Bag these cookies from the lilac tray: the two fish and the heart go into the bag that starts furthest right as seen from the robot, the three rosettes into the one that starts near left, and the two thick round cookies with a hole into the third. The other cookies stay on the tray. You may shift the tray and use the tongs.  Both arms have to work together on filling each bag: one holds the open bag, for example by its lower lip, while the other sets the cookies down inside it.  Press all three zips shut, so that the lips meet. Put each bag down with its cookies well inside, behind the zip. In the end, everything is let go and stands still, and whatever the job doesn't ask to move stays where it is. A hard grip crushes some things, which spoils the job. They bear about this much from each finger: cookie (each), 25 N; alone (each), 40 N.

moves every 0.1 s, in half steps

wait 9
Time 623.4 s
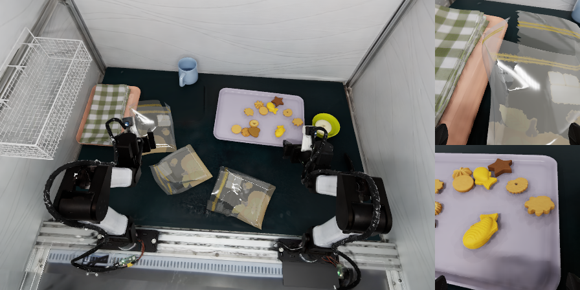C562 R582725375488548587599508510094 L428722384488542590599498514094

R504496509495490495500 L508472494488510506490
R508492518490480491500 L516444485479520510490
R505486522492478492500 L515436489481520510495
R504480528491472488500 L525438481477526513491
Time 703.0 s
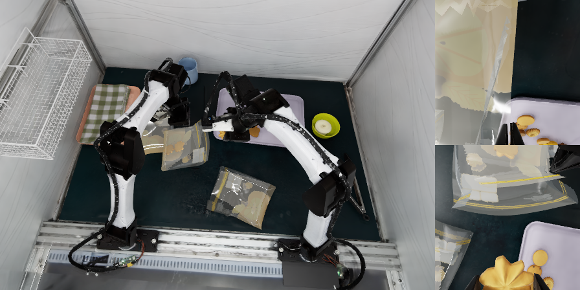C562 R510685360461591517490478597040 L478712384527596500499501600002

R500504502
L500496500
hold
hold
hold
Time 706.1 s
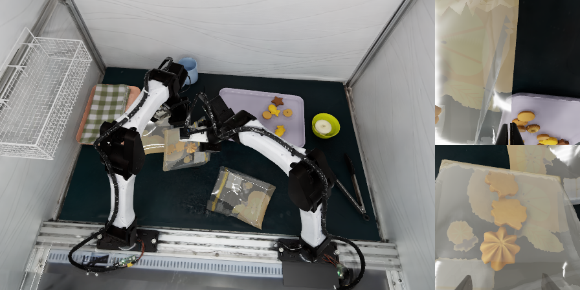C562 R487706362444581514490476597054 L478711384528596499499501600002

R493502496 L493506503
R497504497 L496504501
R500504498
R502504500
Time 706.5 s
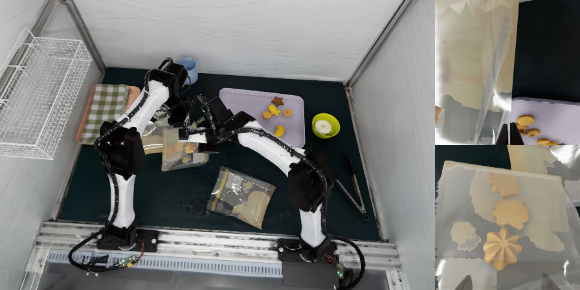C562 R486706362443581514490477597054 L477712383526596499499501600002

hold
hold
hold
R522478501
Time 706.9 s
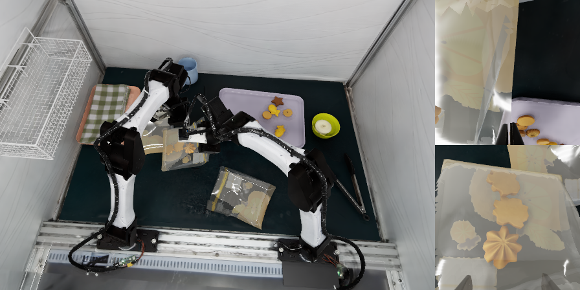C562 R486706362444582514491477597054 L477712384526596499499501600002

R545458502
R543458501
R556436498
R564416496503496505500
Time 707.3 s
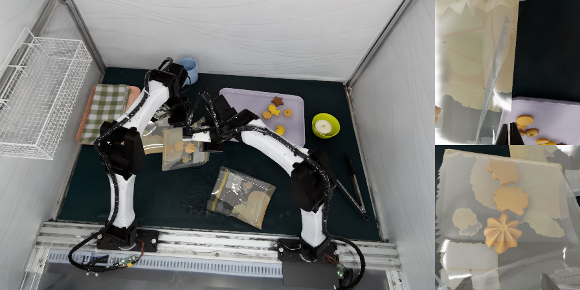C562 R491705362446583514491478597054 L478712384527596500499500600002

R565414494503496505500
R569410505503498507500
R567414513503500507500
R558420515503500507500
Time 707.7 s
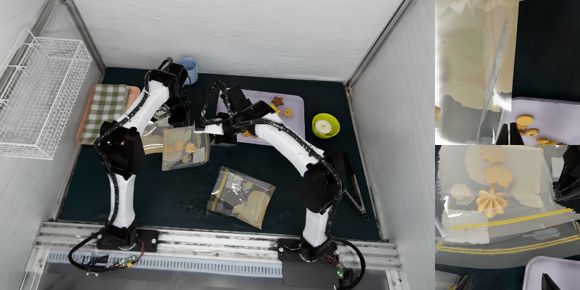C562 R501698366447583515494478597054 L478712384527596500499500600002

R552432532502510509500 L491486496505498489499
R545442545502518511500 L481472494509494479499
R538450552501520513500 L480462496514494473499
R548470550499530512500 L478446507523490462499
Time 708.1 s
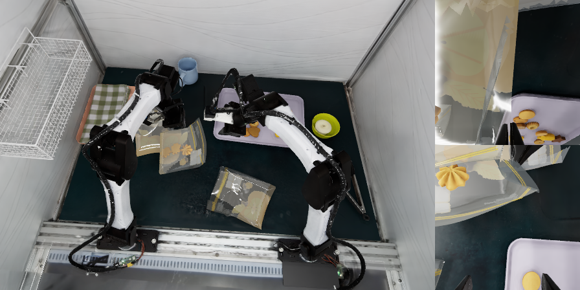C562 R508693374446582522504477597054 L473708380533594503496498600002

R558492544495538513500 L479442512527490455499
R569512530493546513500 L481440510528490451499
R580512520497550514500 L482436514528490447499
R584492519505552515500 L486434515531492445499
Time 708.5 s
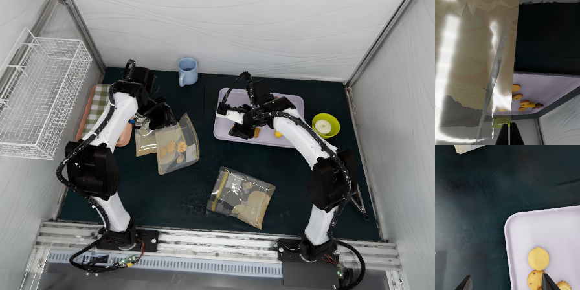C562 R519702376451583526526486596054 L467700379551584517486489598002

R582476527511554517500 L487432513531494445499
R581476533513554515500 L498448516524498458499
R581486533511554515500 L510464519518502473499
R581494531509554512505 L518480520512504484499
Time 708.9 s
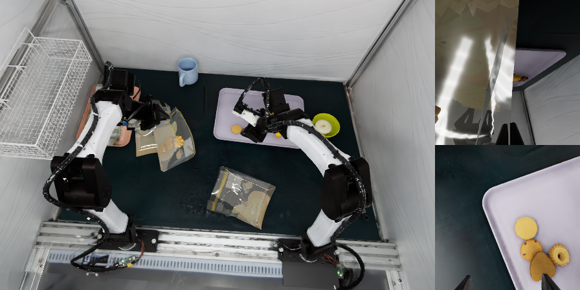C562 R531705378455581537548488587054 L463693379563573527479483596002

R584496529509556512505 L517492514507504489499
R586492530511556513500 L514496511504504491499
R588490530511556513500 L514498511504502493499
R587490532512556511500 L510500510503502495499
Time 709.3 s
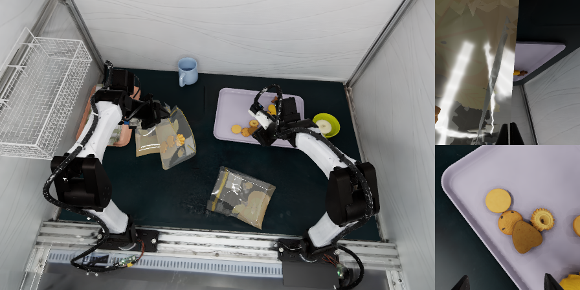C562 R545712380465581547573492568058 L465692381566570528479480596002

R587492532512556511500 L506502508
R586498530510556510500 L505504503
R584502527510556510500 L503506503
R578502528512552509500 L502508500
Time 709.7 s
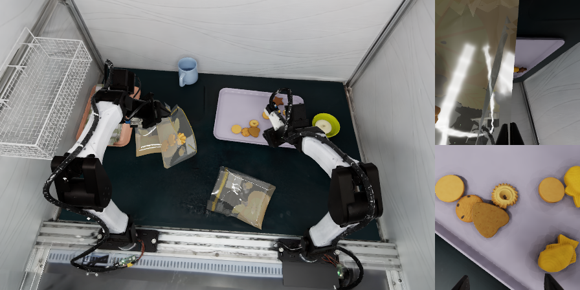C562 R556718381475581553587495549058 L465691381567568529480479596002

R568502526512546509500 L500508500
R558498525513540507500 L498508502
R540488523511528505500 L498506500
R534490522509524504500
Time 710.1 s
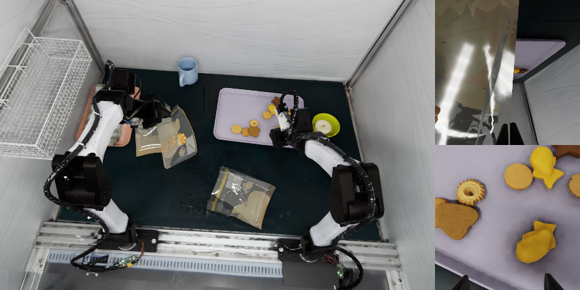C562 R564721383483580558595498530058 L466692381567569528480480596002

R533496518507522504500
R536502514505520503500
R534508512504518501500
R530506511504516501500
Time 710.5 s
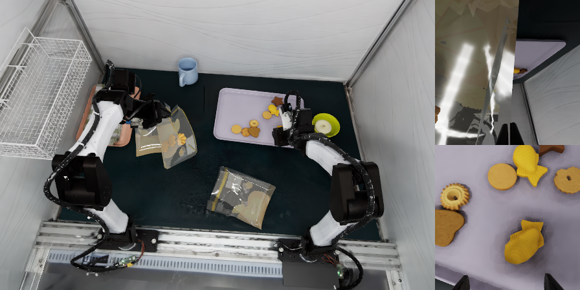C562 R567723384486579560597500523058 L466692381567569528480480596002

R526502510504516501500
R526502510504516501500
R528502511504516501500
R524500510504512499500
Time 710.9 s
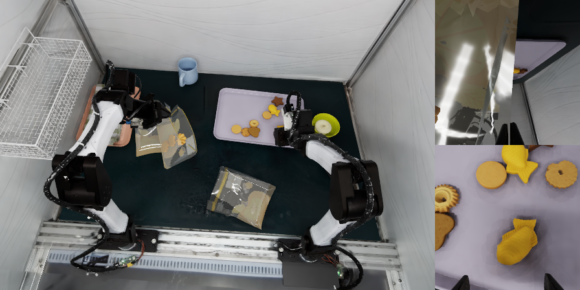C562 R569724384489579560599501517058 L466692381567569528480480596002

R521498509504508499500
R517494508506506499500
R515492507504504499500
R515492507504504499500
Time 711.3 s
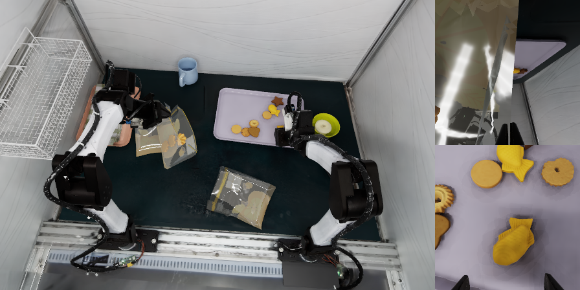C562 R570725384490579560599501516058 L466692381567569528480480596002

R515492507504504499500
R511490507504504499500
R507492506
R501494504
